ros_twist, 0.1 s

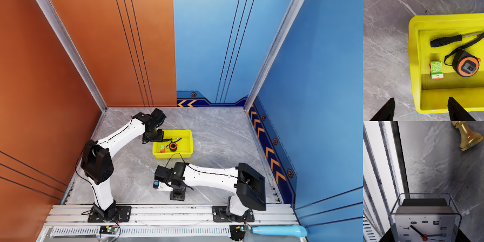R 84 -34 84, 0 3 -100, 100 -8 0, 58. L 357 107 136, 24 2 -97, -3 -100 -3, 68. Camera -125 -52 878, 65 0 -76, 0 -100 0

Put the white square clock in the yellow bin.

right_twist: {linear: {x: 0.293, y: -0.030, z: 0.085}, angular: {x: 0.23, y: 0.02, z: 0.02}}
right_gripper: {position: 0.051}
left_twist: {linear: {x: -0.127, y: 0.290, z: -0.038}, angular: {x: -0.01, y: -0.27, z: -0.21}}
left_gripper: {position: 0.069}
